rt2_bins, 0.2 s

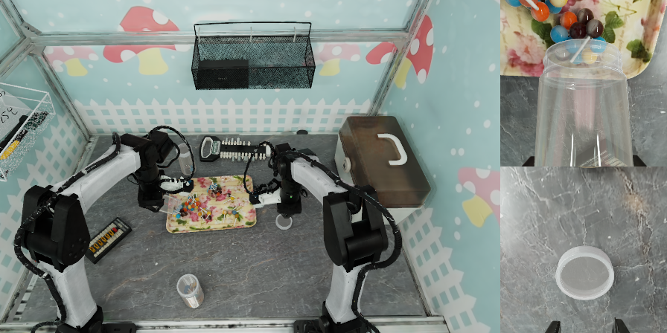R 332 -207 77, 0 0 -100, 100 -3 0, 29. L 350 190 117, 3 9 -100, -99 -11 -4, 55. Camera -123 -80 864, 63 -2 -78, -2 -100 1

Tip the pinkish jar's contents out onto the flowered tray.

0 128 128 128 128 128 128 178 128 127 137 112 122 127 215
